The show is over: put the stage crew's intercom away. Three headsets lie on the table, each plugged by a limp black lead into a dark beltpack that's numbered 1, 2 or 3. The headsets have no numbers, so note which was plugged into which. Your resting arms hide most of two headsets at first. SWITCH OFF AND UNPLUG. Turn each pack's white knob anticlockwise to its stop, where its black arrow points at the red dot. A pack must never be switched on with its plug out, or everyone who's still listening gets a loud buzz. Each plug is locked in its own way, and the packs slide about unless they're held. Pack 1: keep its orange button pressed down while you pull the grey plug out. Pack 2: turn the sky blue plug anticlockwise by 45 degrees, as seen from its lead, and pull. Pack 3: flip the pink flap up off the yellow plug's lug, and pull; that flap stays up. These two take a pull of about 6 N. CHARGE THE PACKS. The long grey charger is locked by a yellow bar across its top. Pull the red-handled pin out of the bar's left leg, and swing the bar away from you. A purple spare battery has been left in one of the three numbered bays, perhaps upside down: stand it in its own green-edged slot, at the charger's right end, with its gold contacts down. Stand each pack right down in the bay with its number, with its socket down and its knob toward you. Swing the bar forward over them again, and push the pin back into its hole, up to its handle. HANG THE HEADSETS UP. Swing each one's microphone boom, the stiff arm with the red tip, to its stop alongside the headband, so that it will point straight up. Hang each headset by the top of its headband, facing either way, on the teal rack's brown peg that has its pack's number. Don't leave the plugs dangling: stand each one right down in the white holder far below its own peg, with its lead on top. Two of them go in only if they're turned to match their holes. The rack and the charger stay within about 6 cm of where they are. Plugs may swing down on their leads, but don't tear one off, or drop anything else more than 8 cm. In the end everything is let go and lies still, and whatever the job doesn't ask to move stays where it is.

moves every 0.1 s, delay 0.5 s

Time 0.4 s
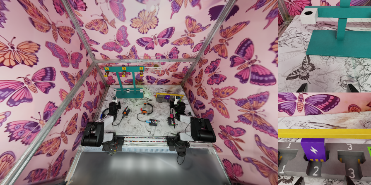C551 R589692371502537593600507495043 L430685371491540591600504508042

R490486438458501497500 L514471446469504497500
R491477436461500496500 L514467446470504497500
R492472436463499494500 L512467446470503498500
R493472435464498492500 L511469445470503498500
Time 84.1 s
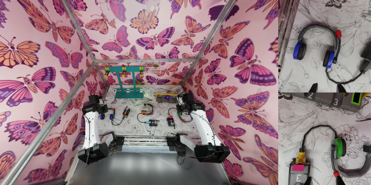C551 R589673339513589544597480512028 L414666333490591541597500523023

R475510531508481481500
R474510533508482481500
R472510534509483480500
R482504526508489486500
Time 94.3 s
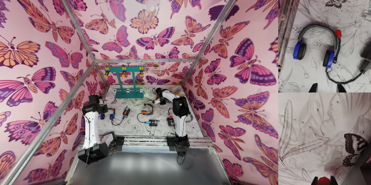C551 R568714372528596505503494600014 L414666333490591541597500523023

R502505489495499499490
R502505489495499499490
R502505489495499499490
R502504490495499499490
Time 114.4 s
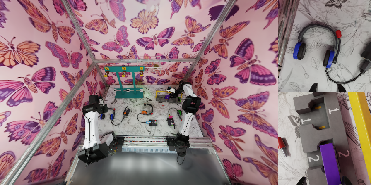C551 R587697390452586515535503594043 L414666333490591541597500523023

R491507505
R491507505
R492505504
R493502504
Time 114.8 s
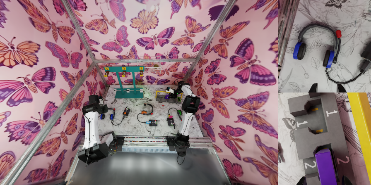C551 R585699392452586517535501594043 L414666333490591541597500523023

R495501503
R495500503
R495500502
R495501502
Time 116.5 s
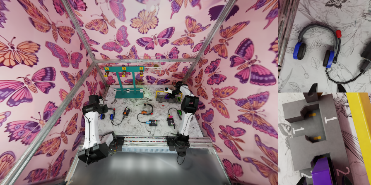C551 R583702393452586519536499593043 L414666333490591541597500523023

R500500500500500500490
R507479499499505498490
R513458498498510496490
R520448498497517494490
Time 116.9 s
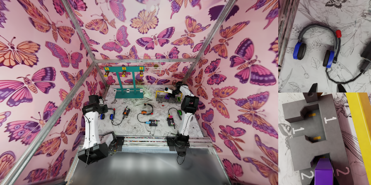C551 R583702393452586519536499593017 L414666333490591541597500523023

R524445496496522492490
R527457492494525491490
R530471491492527491490
R531482491492528491490
R532486492493529491490
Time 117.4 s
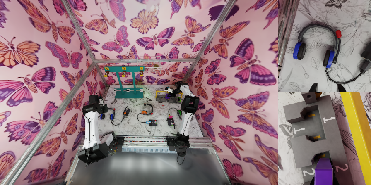C551 R584694394455587521541499591017 L414666333490591541597500523023

R532485494496530491490
R532484495498530491490
R533487495499530492490
R533491495499530492490
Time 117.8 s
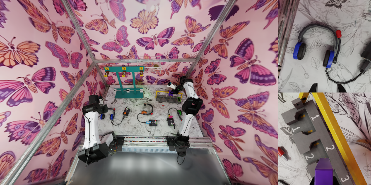C551 R590682392467591526561499579017 L414666333490591541597500523023

R534495497501530492490
R534496498502530492490
R534496499504530492490
R534495501506531492490
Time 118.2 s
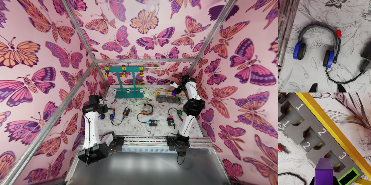C551 R597677390481594529580497560017 L414666333490591541597500523023

R534498501507531492490
R534501501508531492490
R535507502509530492490
R536512503510530491490
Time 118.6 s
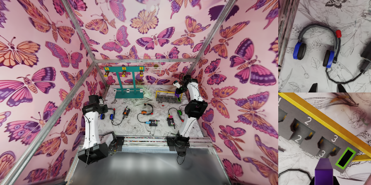C551 R604676386495595530593493537017 L414666333490591541597500523023

R532516509510525492490
R526516514510519493490
R522514518510514494490
R519508517509510494490
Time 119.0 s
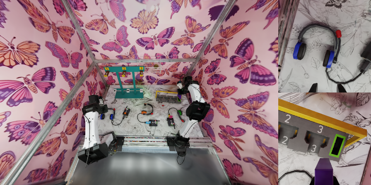C551 R610678383508595531599488511017 L414666333490591541597500523023

R516506516507507495490
R514505515506505495490
R512508513504504496490
R511512511503503496490
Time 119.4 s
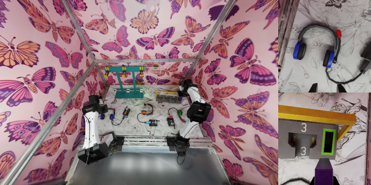C551 R615685382518593531598484492017 L414666333490591541597500523023

R511513511502503496490
R510515511501502496490
R510515511501502496490
R510515510501502497490
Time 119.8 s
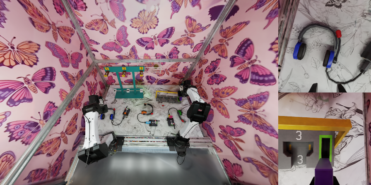C551 R616686385520592535598483488017 L414666333490591541597500523023

R510516508500502497490
R509515507500502497490
R509514507499502497490
R509514507499502497490
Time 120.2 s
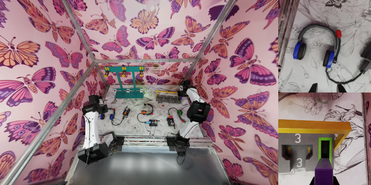C551 R616687386521591537598483487017 L414666333490591541597500523023

R509513507499502497490
R508510506500502497490
R506504505
R505499503
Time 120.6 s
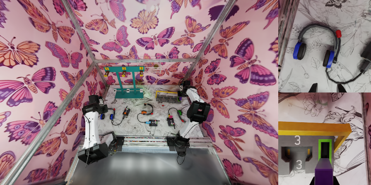C551 R616688386521591537598483487017 L414666333490591541597500523023

R503499501
hold
hold
hold
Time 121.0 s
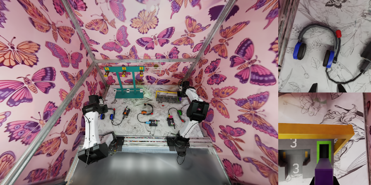C551 R618691387523590536597481486017 L414666333490591541597500523023

hold
hold
R499505502
R499508505499499501490
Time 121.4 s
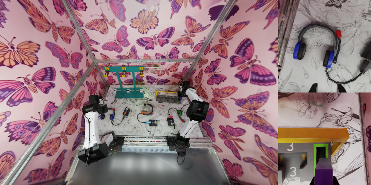C551 R619691388525590536597480485017 L414666333490591541597500523023

R499510507
R499508506
R499505507
R498502507
R498503508
R498504506
R498506504
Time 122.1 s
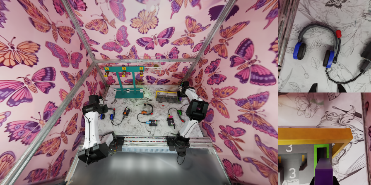C551 R619695388524591534597480486017 L414666333490591541597500523023

R497507503
R497506502
R497505502
R497503502
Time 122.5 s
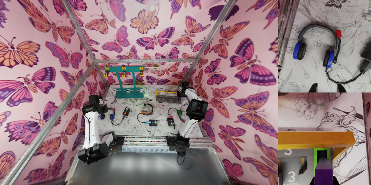C551 R619695389524590536597480485017 L414666333490591541597500523023

R497503501
R497503501
R497503501
R497502501
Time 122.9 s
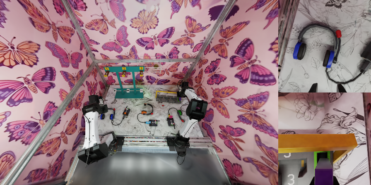C551 R619696390524590536597480485017 L414666333490591541597500523023

R498502501
R498501500
hold
hold
hold
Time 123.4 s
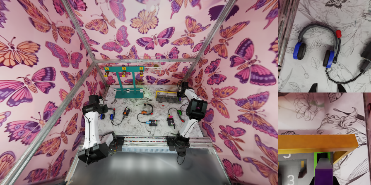C551 R619696390524590536597480485017 L414666333490591541597500523023

R498501501
R496501503
R495502505
R494503507
R494503506
R495500505
R496499504
R496499504
R496499504
R496499503
R496499502
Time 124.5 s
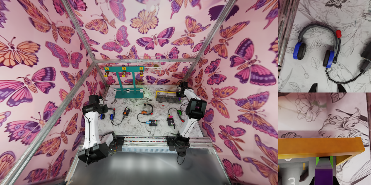C551 R619698391524590535597479486017 L414666333490591541597500523023

R496498502
R496498501
R496498501
R496498500
R496498500
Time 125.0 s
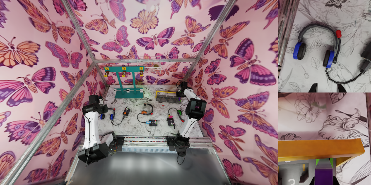C551 R619698391525590535597479485017 L414666333490591541597500523023

R496498500
R496498500
R497498500
R497498500
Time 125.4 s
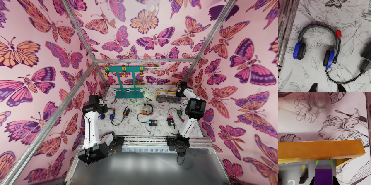C551 R619698392525590535596479485017 L414666333490591541597500523023

R497498500
R501499499502500507490
R504499499503499512490
R506501497507499516490
R507503496509498517490
R506506493510498513490
R504509492510498509490
R503510490506497505490
R502510488503497503490
R501506488501499502490
R500505487499502502490
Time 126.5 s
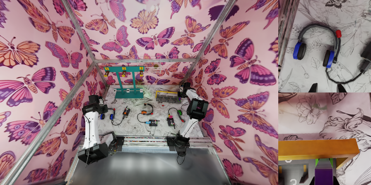C551 R621698391513590542598494483017 L414666333490591541597500523023

R501505487
R502506487498501502490
R502507489499500501490
R503507491500499501490
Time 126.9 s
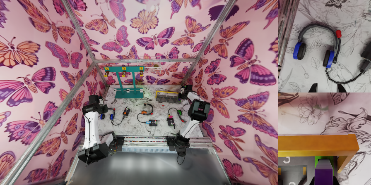C551 R621701390510587548599498484017 L414666333490591541597500523023

R503505494
R503503496501499501490
R503503496
R503503496
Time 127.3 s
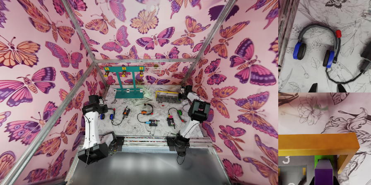C551 R621702390510587549599498483017 L414666333490591541597500523023

R503503496
R503504496
R502503496
R502503496
R502503497
R502503497
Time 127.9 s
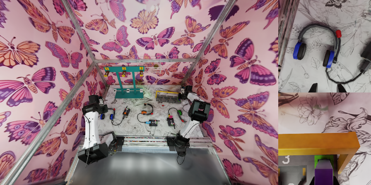C551 R621702390509587549599499483017 L414666333490591541597500523023

R502503497
R502503497
R502503497
R502503497
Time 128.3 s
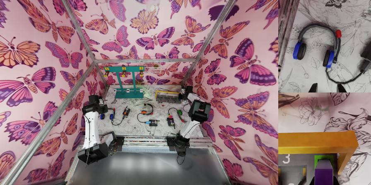C551 R621702390508586551599500484017 L414666333490591541597500523023

R502503497
R501503497
R501503497
R501503497
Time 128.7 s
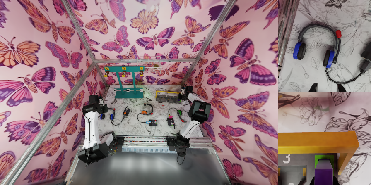C551 R621702390508586551599500485017 L414666333490591541597500523023

R501502497
R501502497498500500514 L514503503501508500540
R501502497498500500513 L529507505502516500540
R501502498498500499510 L529508505502515499540
R503496505 L532509505502517499523
R505494508503501498500 L535509508503519499514
R505494508503501498500 L530508508503517499500
R505494508503501498500 L532507508504518498500
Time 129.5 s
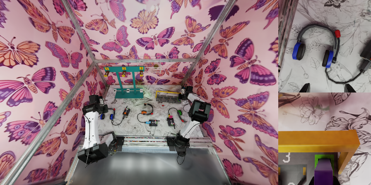C551 R620703388507587548599501485029 L417666333492591542599501517062

R504494508503501498500 L535507509505519498500
R504495507503500498500 L531506507504517498500
R502484498 L534507508504518498500
R500473488501500500500 L536507510505518498500
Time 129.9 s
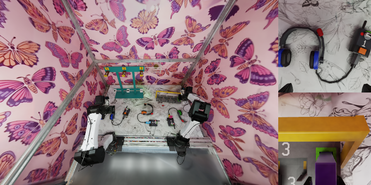C551 R620704387506588547599501485029 L429670334502590543600500496085

R498471486 L533507508504516498500
R492462480497500501500 L535508509504517497500
R488457476495500501500 L538508510504518497500
R487463476494500502500 L536509509503517497500
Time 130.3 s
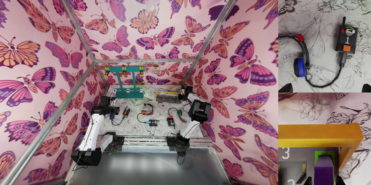C551 R621703388507587549599500485029 L437672336509589544598499481085

R483474471490501503500 L539510509503518497500
R478484468487500504500 L540509511504518496500
R477489468486500505500 L541509510504518496500
R477491467486501505500 L543510510504517496500
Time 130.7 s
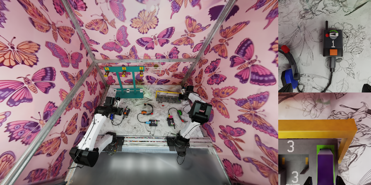C551 R620696386507588547599500485029 L448674337519588545593499463085

R478491467486502505500 L544509510504517496500
R478492467487502504500 L547510511504518496500
R478493468487501504500 L547510511504517495500
R479494468487501504500 L548509511505517495500
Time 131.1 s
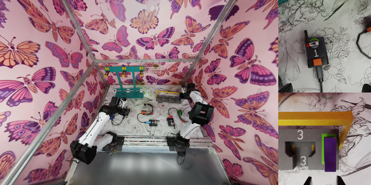C551 R616691380505592539599501486029 L460677338529587541584498446085

R480492469487501503500 L549508510505517495500
R484492474490502503500 L538506509504513495500
R484494473489502502500 L538505509504512495500
R483496472488502502500 L541502511505512494500
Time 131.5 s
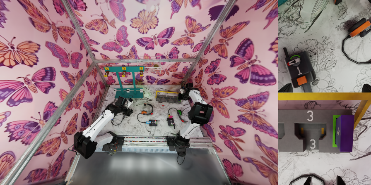C551 R610691374500596527599503486029 L473681340537585537574497432085

R481496470487501503500 L549503511505514494500
R484496474489501502500 L541499511505512494500
R485498473488501502500 L542496512506511493500
R484499472487500501500 L544496512506511492500
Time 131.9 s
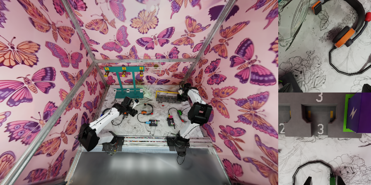C551 R606691369498598518599505486029 L485685342544584533564497423085

R482500470486500501500 L551499512506513492500
R485500473487500501500 L542498510505511494500
R486502472486500501500 L542498510505511494500
R486503470485500501500 L545497511505511493500
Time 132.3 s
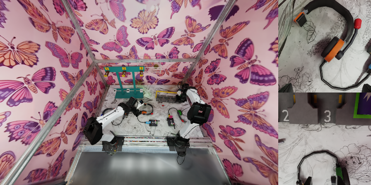C551 R601691365496599510599505487029 L496689343549583528555497416085

R483505468484500501500 L551500512505512493500
R486504472486500500500 L541500508504510494500
R486506470485500500500 L540500508504510493500
R486508467483500500500 L543499508504510493500
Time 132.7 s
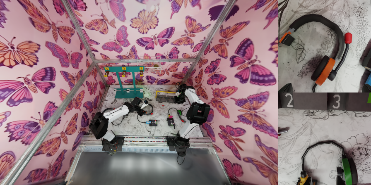C551 R597691361496600501599505488029 L508691345554581525546497411085

R484510464481499500500 L551501510504511493500
R486509466483500500500 L542501507503510494500
R487510464482499499500 L541501506503509494500
R487511463482499499500 L542501507503509493500
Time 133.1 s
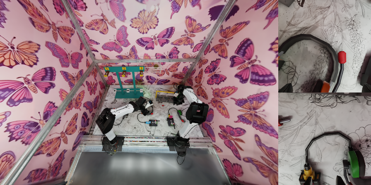C551 R593692357495600494599504490029 L519694346558578522537498407085

R486513462481498498500 L548502507504510493500
R488511465482499498500 L540503504503509494500
R490511468484499498500 L535502503503508495500
R492510469485500498500 L531500504502507495500
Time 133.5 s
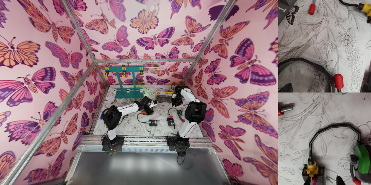C551 R589694353495599485600503492029 L531696348562576518530498405085

R494511469485500498500 L530500505502507495500
R494510472486500498500 L527502503502507495500
R495508474488500498500 L522503501501506496500
R496506476489500498500 L520502500501505496500
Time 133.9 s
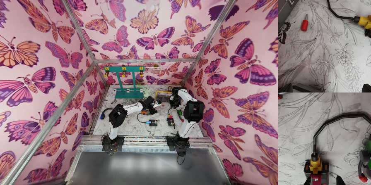C551 R584698349497597476600502495029 L542698350566574515523500403085

R497505477490500498500 L518500501501505496500
R497505479490500498500 L518500501501505496500
R497505478490500498500 L517500501501505497500
R497505478490500498500 L517502500501505497500
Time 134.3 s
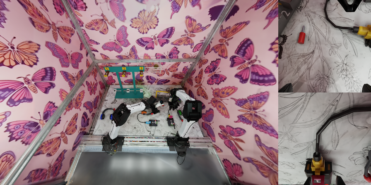C551 R582701346498595470600501497029 L549699351568572514519500402085

R498504479490501499500 L514502499501504497500
R499502480491501499500 L511502498500504498500
R500501481492501499500 L509502498500503498500
R500500482492501499500 L508501499500503498500
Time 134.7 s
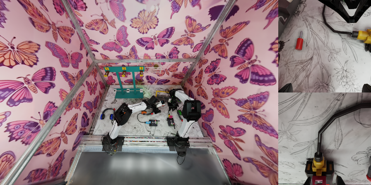C551 R581703344499595468600501498029 L552699352570571513517501401085

R500499482492501499500 L507502498500503498500
R500499482492501499500 L507502498500503498500
R500499483492501499500 L506501499
R500498486494501499500 L505499499
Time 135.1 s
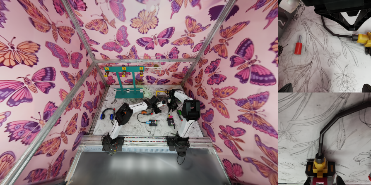C551 R581704344499594466600501498029 L554699352570570512516501401085

R499498491496500499500 L503498500
R499499495 L502498501
R500499498
hold
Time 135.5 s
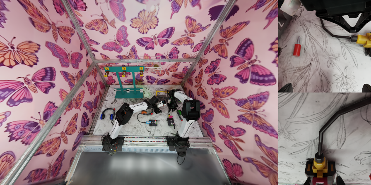C551 R581704342499593463600500497029 L555700352571570511514501401085

hold
hold
hold
R498510497500500500505
